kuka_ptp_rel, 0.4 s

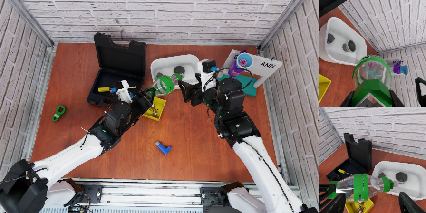R joints 18 74 61 -9 -17 7, 390 -133 298, 76 54 -36, 49 -84 -22, 69. L joints -40 88 49 23 -7 -73, 371 8 218, 80 -54 -28, 3 -41 91, 43. Camera 67 -30 911, 34 0 -94, 2 -100 1

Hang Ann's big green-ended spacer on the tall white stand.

R: PTP_REL {A1 0.48, A2 8.93, A3 18.27, A4 -14.63, A5 3.30, A6 13.46}
R: GRIP(69.7)
L: PTP_REL {A1 -2.02, A2 5.40, A3 -4.77, A4 19.81, A5 -6.54, A6 -8.07}
L: GRIP(0.0)
